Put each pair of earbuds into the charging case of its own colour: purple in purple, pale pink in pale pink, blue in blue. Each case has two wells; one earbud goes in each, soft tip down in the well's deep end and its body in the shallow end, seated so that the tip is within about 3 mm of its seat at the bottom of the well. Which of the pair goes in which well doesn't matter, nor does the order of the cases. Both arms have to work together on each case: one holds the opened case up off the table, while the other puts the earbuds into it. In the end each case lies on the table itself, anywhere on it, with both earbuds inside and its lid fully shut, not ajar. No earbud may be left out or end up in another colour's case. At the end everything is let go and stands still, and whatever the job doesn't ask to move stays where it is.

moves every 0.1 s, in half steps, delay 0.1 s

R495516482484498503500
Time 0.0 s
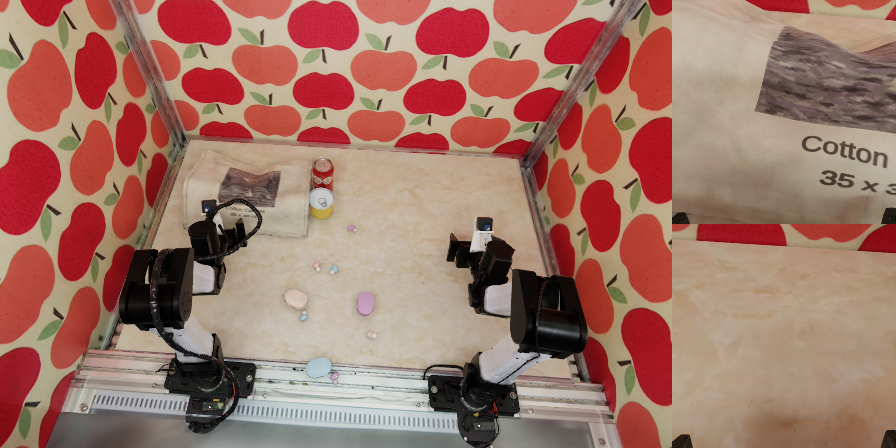C557 R598732390500541591600497502092 L424729399495540592599493509092

R492532462468498504500
R481500449468490502500
R469462446474484500500
R441456430474468496500
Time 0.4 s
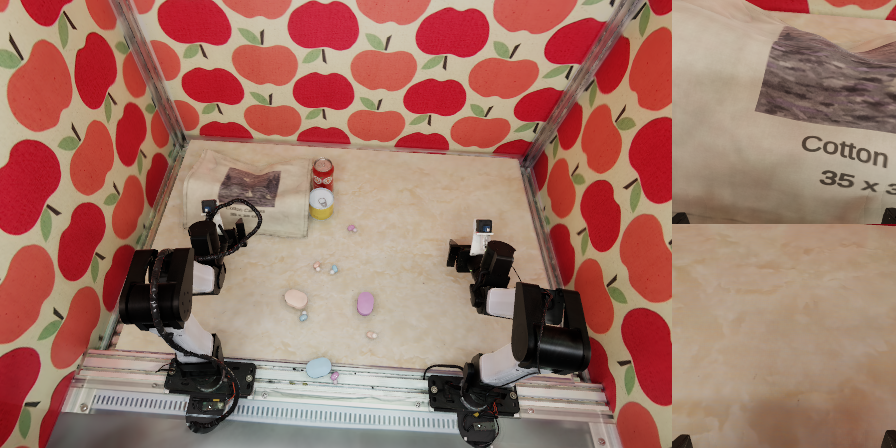C557 R597733384499550587600498503092 L424729399495540592599493509092

R416472415468456494500
R391506395457446491468
R376526384451440487468
R374530382451436483483
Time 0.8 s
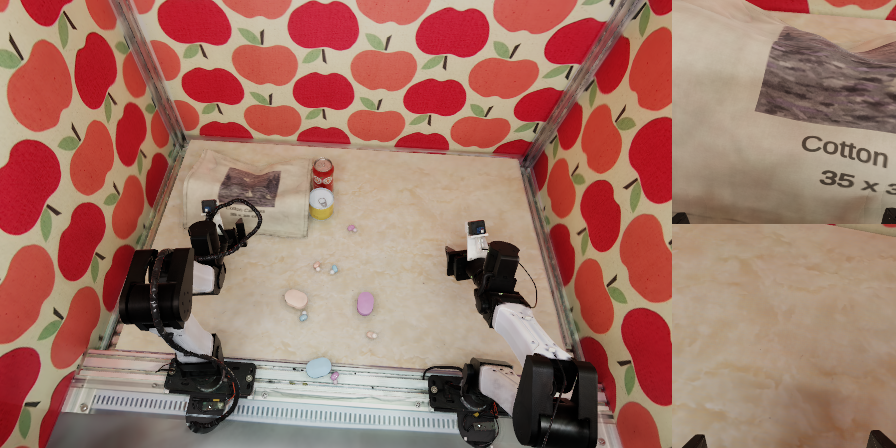C557 R586724374485557581597494522070 L424729399495540592599493509092

R378524383455436481500
R380520385458436477500
R383516387462436474500
R385514387466436470500
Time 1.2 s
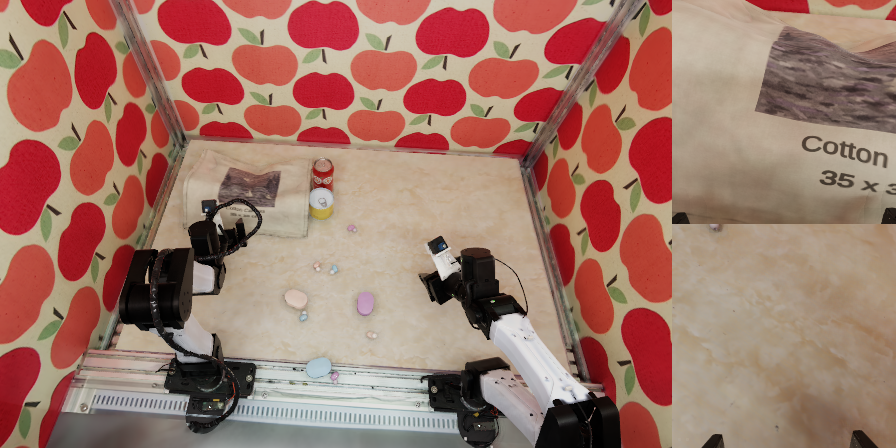C557 R563726358465573559582493557061 L424729399495540592599493509092

R391512391470436468500
R391514391472436464500
R395514392476436461500
R397516392477434457500
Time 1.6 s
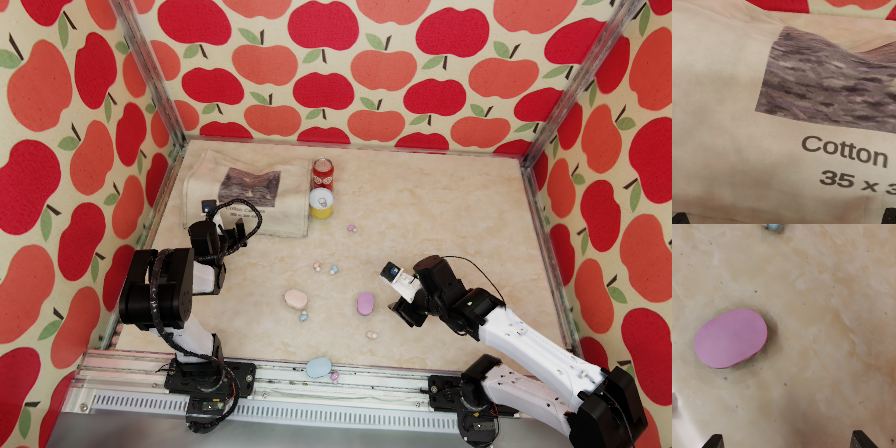C557 R541727341458585532551493586061 L424729399495540592599493509092

R403518392479434455500
R403512396483434455500
R403510396487432453500
R402510402491436456500
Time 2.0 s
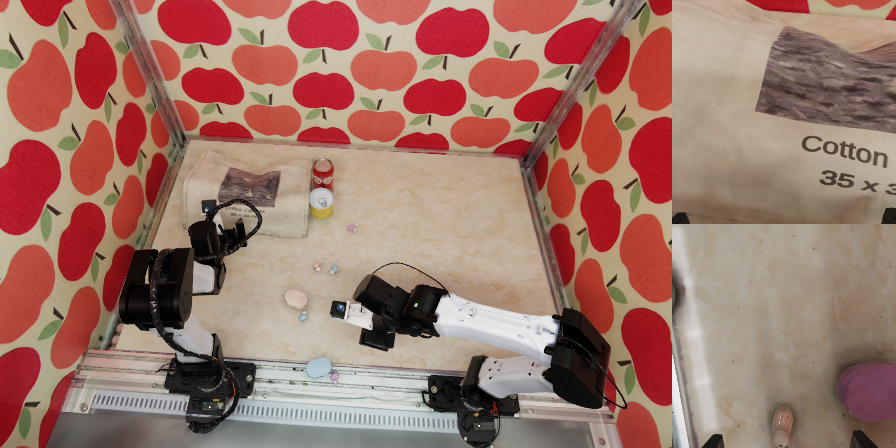C557 R520730324471595508512496599061 L424729399495540592599493509092

R400508406494438462500
R423508429496452470500
R447506447499466478500
R484502473499480484500
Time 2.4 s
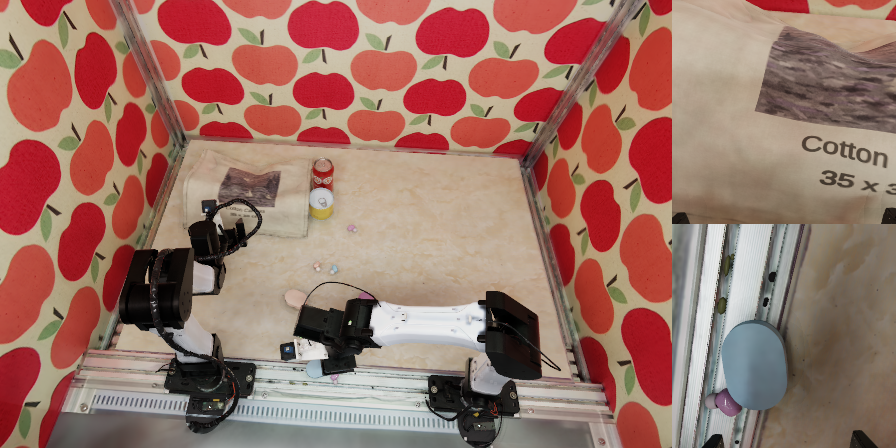C557 R500732310484599498480498598061 L424729399495540592599493509092

R507500488499490486500
R518500495499494488500
R516500497499496490500
R512500497499498492500
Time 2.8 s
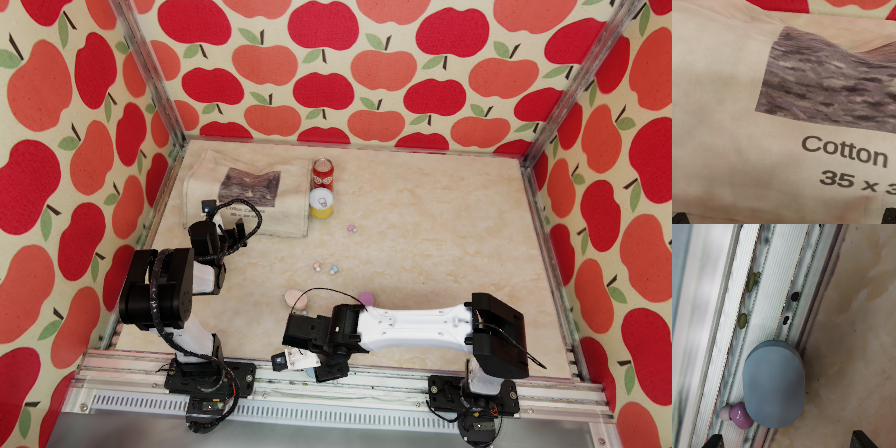C557 R498732308487599498475499597061 L424729399495540592599493509092

R510500497499498492500
R508500497499498492500
R506500500
R506502500
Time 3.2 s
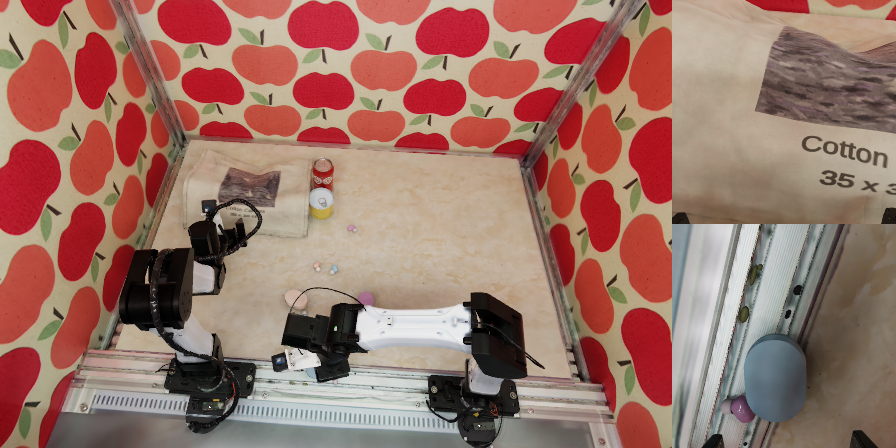C557 R499732308490599498474500597061 L424729399495540592599493509092

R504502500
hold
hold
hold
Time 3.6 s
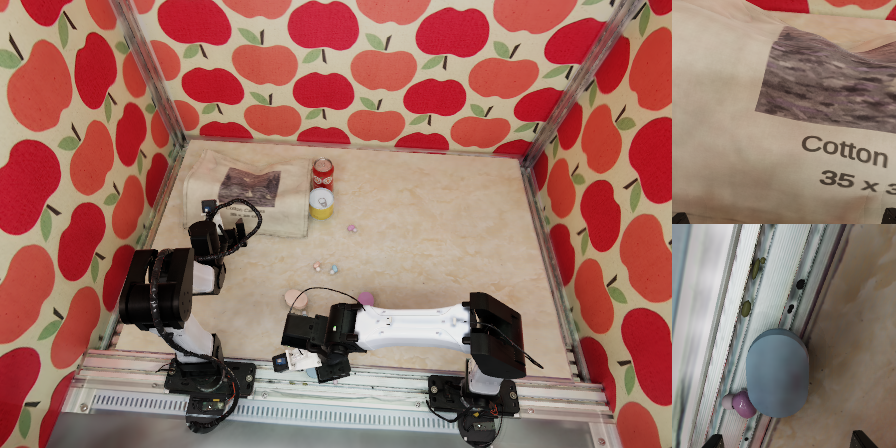C557 R500732308491600497474500597061 L424729399495540592599493509092

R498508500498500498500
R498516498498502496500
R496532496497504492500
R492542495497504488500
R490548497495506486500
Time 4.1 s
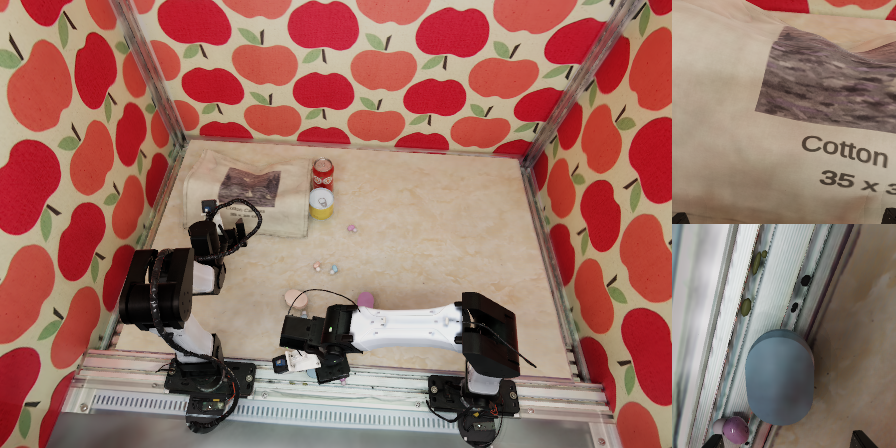C557 R500735308495600497474502597061 L424729399495540592599493509092

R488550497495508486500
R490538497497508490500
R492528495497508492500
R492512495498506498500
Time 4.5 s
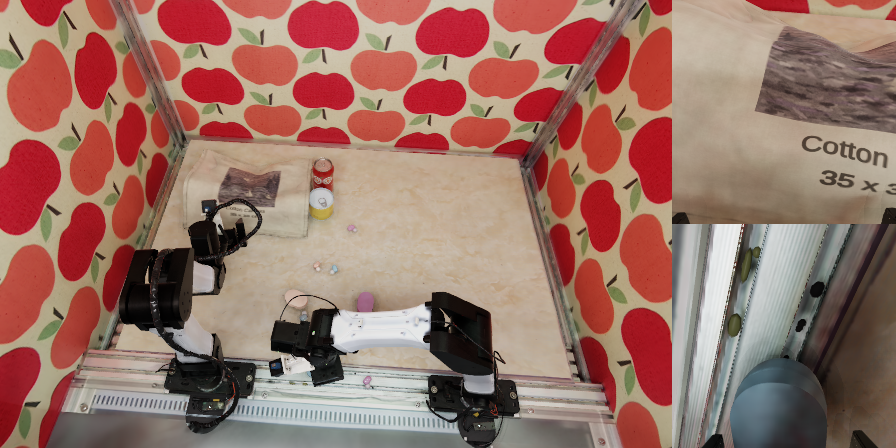C557 R500743308504600495476506597061 L424729399495540592599493509092

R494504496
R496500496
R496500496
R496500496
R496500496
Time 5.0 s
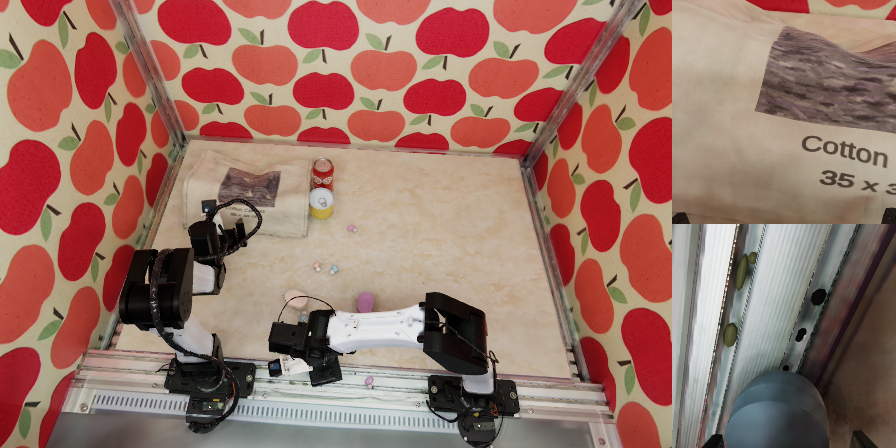C557 R499744308505600495476506597061 L424729399495540592599493509092

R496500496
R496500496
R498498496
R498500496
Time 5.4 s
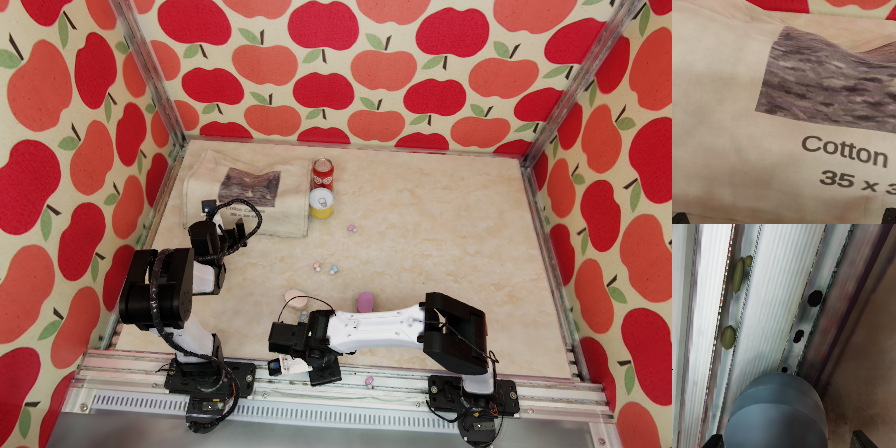C557 R499744308504600495478506597061 L424729399495540592599493509092

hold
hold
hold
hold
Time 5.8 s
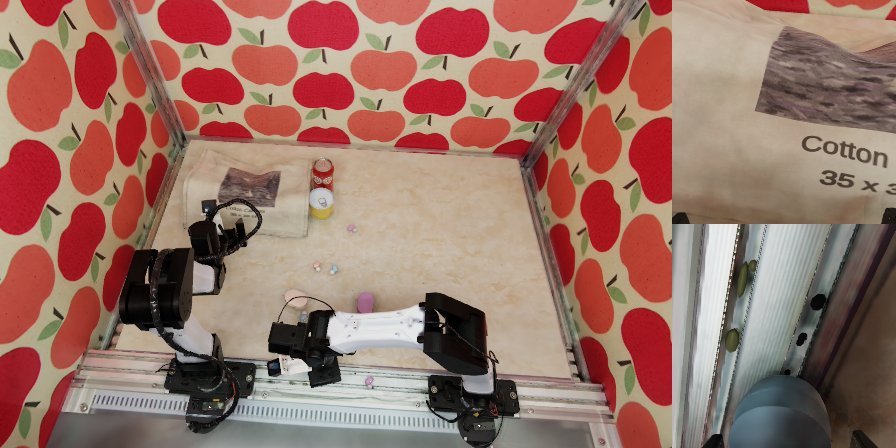C557 R499744307504600494478506597061 L424729399495540592599493509092

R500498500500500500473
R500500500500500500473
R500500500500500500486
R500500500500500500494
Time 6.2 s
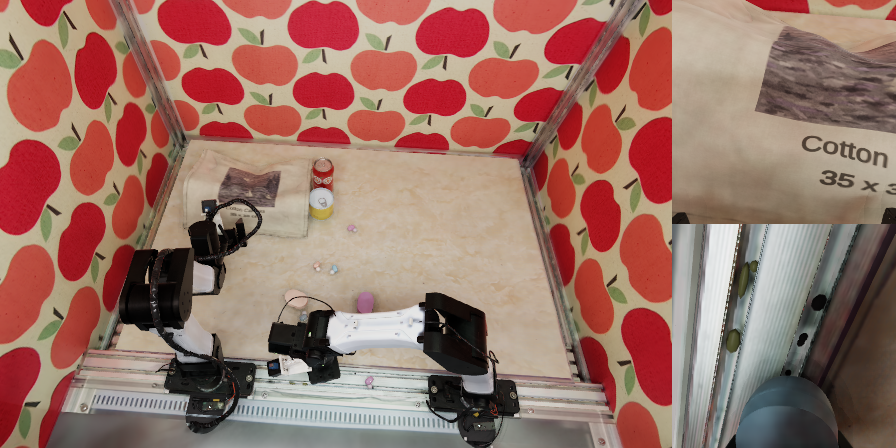C557 R499744307504600494478506597041 L424729399495540592599493509092

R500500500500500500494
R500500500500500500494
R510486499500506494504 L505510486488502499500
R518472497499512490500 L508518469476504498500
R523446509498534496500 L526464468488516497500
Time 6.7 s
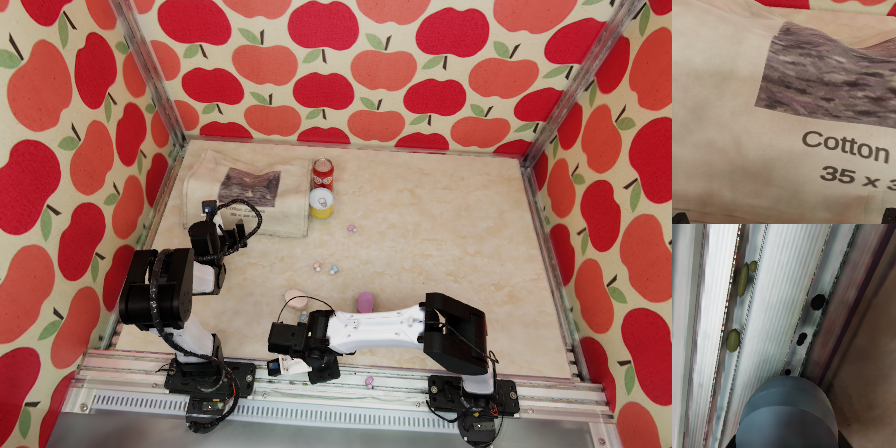C557 R499744307504600494479507598041 L424730398495542590599493509092

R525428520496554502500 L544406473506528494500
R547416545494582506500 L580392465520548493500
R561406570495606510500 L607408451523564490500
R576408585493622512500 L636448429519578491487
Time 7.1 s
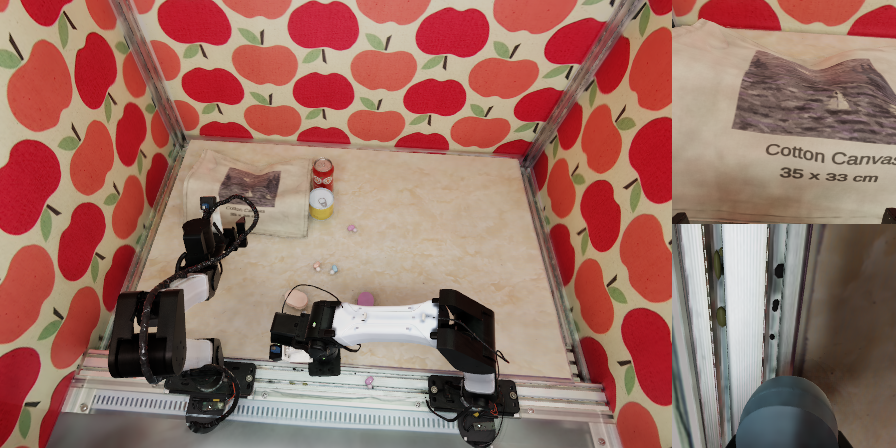C557 R502736310501600491505508600041 L430716394508536593599490496092

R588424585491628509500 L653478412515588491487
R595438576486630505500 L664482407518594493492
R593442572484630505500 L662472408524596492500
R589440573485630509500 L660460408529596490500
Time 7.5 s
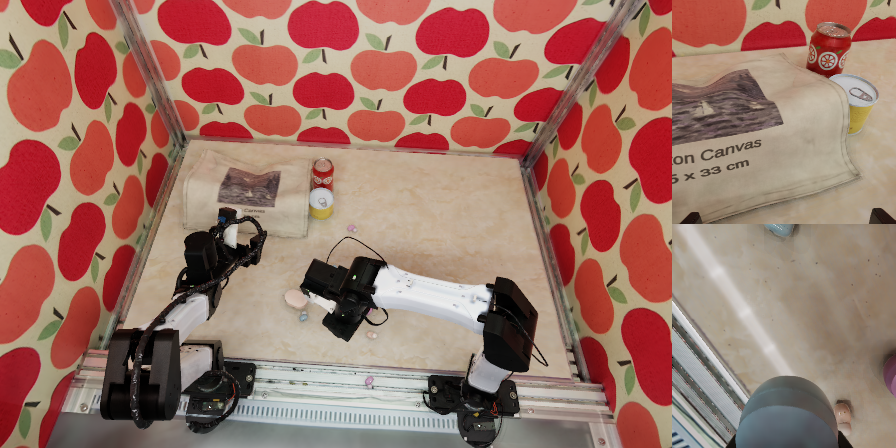C557 R513723323487599492563514577041 L451712383545528585589486457079

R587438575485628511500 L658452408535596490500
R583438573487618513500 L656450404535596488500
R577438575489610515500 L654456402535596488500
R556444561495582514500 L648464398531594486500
